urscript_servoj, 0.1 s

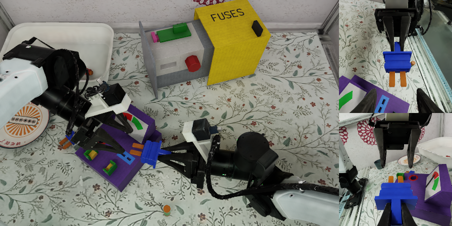R joints 39 85 23 54 -39 12, 212 10 166, 19 98 -9, 94 -21 -27, 12. L joints -13 103 83 -86 57 89, 243 104 190, -34 -78 -53, -94 22 28, 53. Camera 15 5 708, 49 -1 -87, -1 -100 0
servoj([0.6801, 1.4897, 0.3965, 0.9485, -0.6849, 0.2129]) # right
rq_move(223) # right
servoj([-0.2183, 1.8037, 1.4529, -1.4969, 0.9935, 1.5456]) # left
rq_move(111) # left

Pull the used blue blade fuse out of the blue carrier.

rq_move(255) # right
servoj([-0.2203, 1.8059, 1.4515, -1.4949, 0.9901, 1.5393]) # left
rq_move(114) # left
